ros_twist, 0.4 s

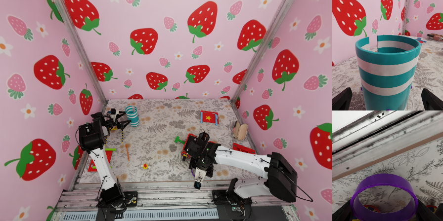R 125 -140 55, 1 0 -100, 40 92 1, 81. L 490 326 100, 49 -87 -2, -87 -49 2, 93. Camera -132 66 863, 67 -2 -74, -2 -100 1

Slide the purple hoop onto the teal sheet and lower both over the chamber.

right_twist: {linear: {x: 0.000, y: 0.000, z: 0.000}, angular: {x: 0.00, y: 0.00, z: 0.00}}
right_gripper: {position: 0.073}
left_twist: {linear: {x: 0.001, y: 0.001, z: -0.045}, angular: {x: 0.00, y: -0.01, z: 0.00}}
left_gripper: {position: 0.093}
